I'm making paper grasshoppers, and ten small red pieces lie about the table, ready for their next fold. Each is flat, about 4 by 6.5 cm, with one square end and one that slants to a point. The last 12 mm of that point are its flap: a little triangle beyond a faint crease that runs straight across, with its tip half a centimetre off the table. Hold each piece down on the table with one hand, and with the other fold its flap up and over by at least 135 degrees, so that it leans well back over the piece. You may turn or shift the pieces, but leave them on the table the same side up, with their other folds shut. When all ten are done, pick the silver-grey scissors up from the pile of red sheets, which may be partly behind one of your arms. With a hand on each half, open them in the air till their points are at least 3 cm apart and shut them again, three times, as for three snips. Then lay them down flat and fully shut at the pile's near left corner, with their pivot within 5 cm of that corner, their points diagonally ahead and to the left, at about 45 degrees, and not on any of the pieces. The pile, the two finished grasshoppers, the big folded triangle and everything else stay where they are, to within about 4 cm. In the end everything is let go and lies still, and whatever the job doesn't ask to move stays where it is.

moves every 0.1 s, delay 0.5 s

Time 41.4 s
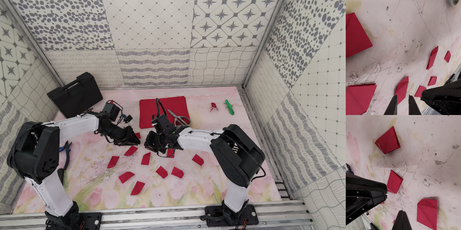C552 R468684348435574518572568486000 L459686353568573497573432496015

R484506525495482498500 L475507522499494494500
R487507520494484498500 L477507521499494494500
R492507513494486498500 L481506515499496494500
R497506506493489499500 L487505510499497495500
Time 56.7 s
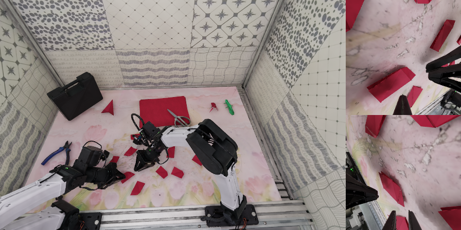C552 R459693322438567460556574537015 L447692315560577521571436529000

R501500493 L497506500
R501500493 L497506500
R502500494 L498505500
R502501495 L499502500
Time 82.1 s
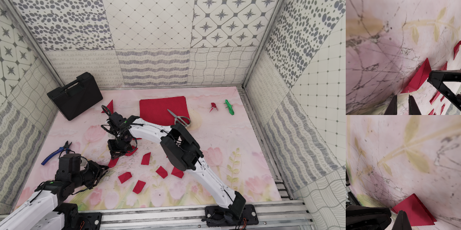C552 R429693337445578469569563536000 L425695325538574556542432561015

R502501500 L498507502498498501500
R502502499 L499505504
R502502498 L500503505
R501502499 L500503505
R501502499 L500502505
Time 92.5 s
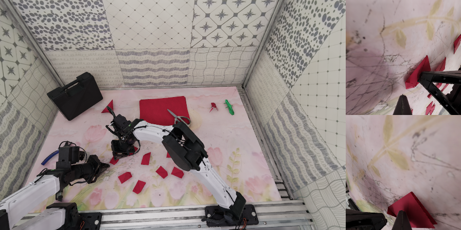C552 R431695338443578475573563529000 L426695329548574547546434559000

R512528502498504493500 L498496509504500504500
R513528502498504493500 L498496508503500503500
R512528502498504493500 L498497507503500503500
R512528502498504492500 L498497506502500502500
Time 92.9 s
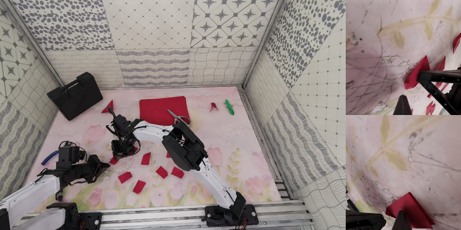C552 R431696338443578475573562528000 L426695329548574547547433558000

R512527502498504492500 L498497506502500502500
R512528502498504492500 L499497506502500502500
R512527501497503493500 L499498505
R511526500498502493500 L499499503
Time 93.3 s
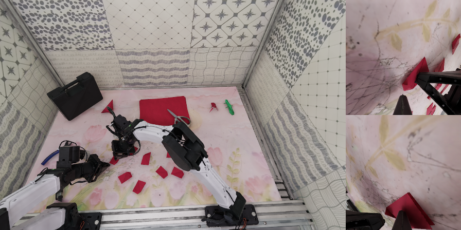C552 R431696338443578475573562528000 L426694330547574548548433557000

R511525500498502493500
R511525500498502493500
R511525500498502493500
R511525500498502493500
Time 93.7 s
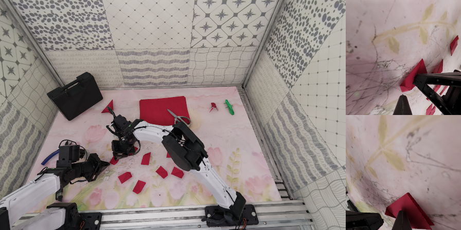C552 R431696338443578475573562527000 L426694331546574548548433557000

R514529499498502491500 L502501503
R517534497497502489500 L504503506
R519537496497502488500 L504504508
R520540494496502487500 L504503509
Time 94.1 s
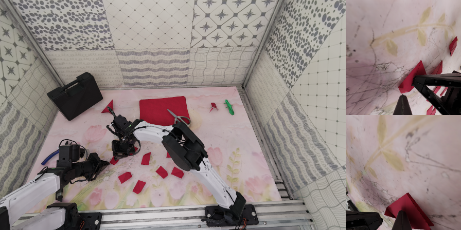C552 R431696338443578475573562527000 L425694331545574549549433556000

R518537495496502488500 L503501509
R517535495497502489500 L503500509
R518537494496502489500 L502501507
R519539494496502488500 L502503506
R518537494496501488500 L500505504500498500500
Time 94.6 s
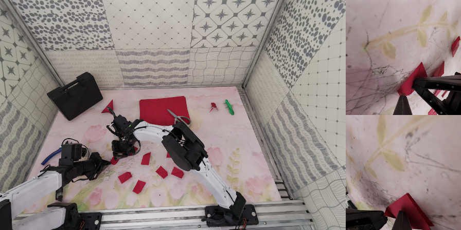C552 R431696338443578475573562527000 L426695332546575548551434556000

R517535494497501489500 L499507502498497500500
R518537494497501488500 L498509499497497501500
R519539493496501487500 L497511496496497501500
R518537494497501488500 L496510495495497501500
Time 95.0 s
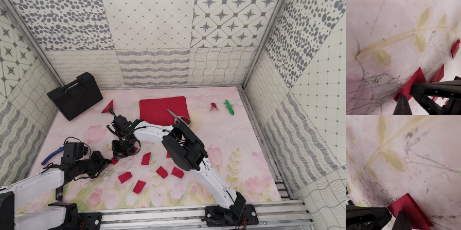C552 R431696338443578475573563527000 L427696335545575548551434555000

R517535495497501489500 L496509494495497501500
R513528498498501491500 L499499495497498499500
R509521501499501494500 L501488497498499498500
R506511502500501496500 L501483497498499498516
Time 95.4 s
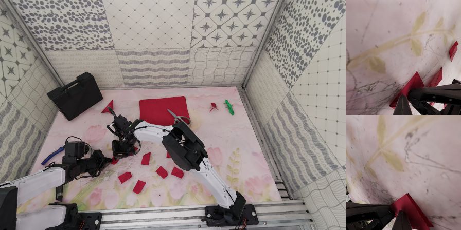C552 R431696338442578475573563527000 L427696336546574549551433554000

R504503502500501497500 L501483497498498498516
R504497502500501497500 L501489493496498498512
R503497502 L500498490494499499500
R502492503501501499500 L500499491494499499500
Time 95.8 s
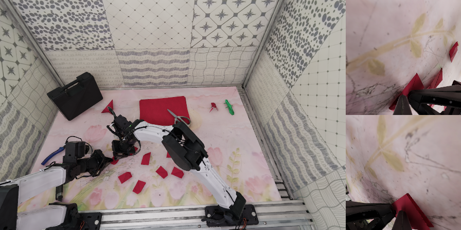C552 R431696338442578475573563527000 L427696337545574549551433554000

R500489504 L500498493495499499500
R499486503501500500500 L500497494496499499500
R499483504 L500496494497499499500
R497481504502500502500 L500497494497499499500
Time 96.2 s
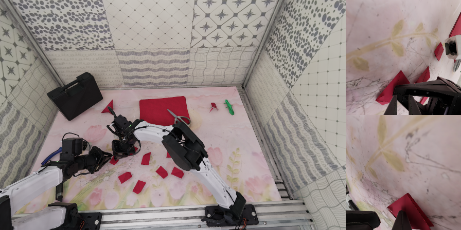C552 R431696338442578475573563526000 L427690338545572552551431552015

R495479504502500504500 L501497494497499499500
R493476504502499505500 L501497495497499499500
R493475505502499505500 L501497495497499499500
R493475505502499505500 L500498496497498499500
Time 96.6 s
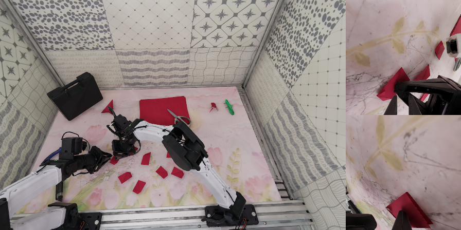C552 R432696338444579475574561526000 L427689338545574550551432553015

R492476505503499506500 L500500496497498499500
R493477504503499506500 L500501496497498499500
R493478504503499505500 L500501496498498499500
R493478504503499505500 L500501496498498499500
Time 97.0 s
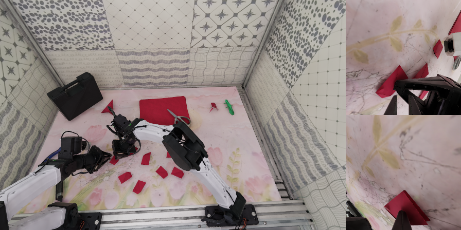C552 R432696338445580475576560526000 L428688337546574550551432553015

R493479504502499505500 L500501496
R496484502502499504500 L499502496
R498492500 L499503497
L500502497
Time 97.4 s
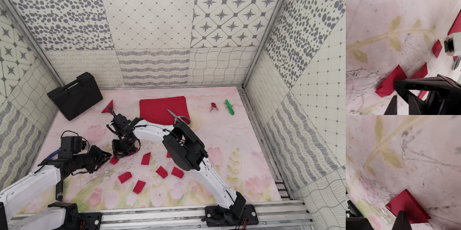C552 R432695338445580475576560526000 L428687337545574550551433554015

R500504498 L500502498
R501505498 L500502498
R501505499 L500502499
R501505499 L500502499
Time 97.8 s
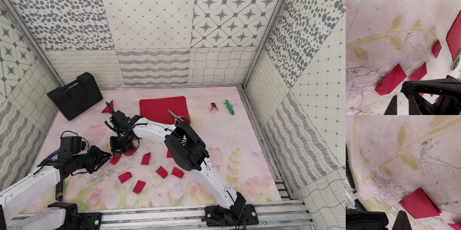C552 R430689340442578477573563528000 L428687337545574550549433555015

R501505499 L500502499
R501505499 L500502499
R501505499
R501505499
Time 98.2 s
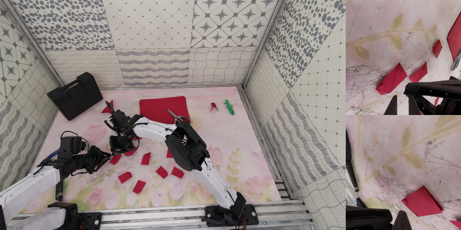C552 R430688339441577477572563528000 L428687336545574550549433555015

R501505499
R501505499
R501505499
R501505499
R500504500
R500503500
R500503500
R500503500
R513498507499497500500 L507498503501498499500
